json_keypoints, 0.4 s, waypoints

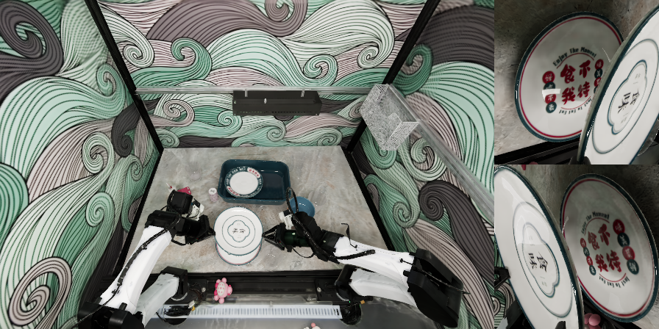R 161 -21 110, 22 82 -53, -20 -50 -84, 25. L 163 184 142, 15 -57 -81, 22 -78 59, 4. Camera -125 53 884, 65 0 -76, 0 -100 0
{"right": {"points": [134.9, -118.8, 173.8, 166.0, -9.7, 128.8, 156.9, -31.9, 91.0]}, "left": {"points": [145.9, 252.5, 239.0, 166.0, 175.2, 148.7, 160.8, 193.7, 134.7]}}

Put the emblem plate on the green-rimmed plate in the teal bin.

{"right": {"points": [137.3, -108.3, 166.5, 166.2, 2.7, 124.9, 157.6, -18.3, 86.6]}, "left": {"points": [146.0, 252.4, 239.1, 165.8, 176.4, 147.8, 161.5, 192.0, 136.0]}}
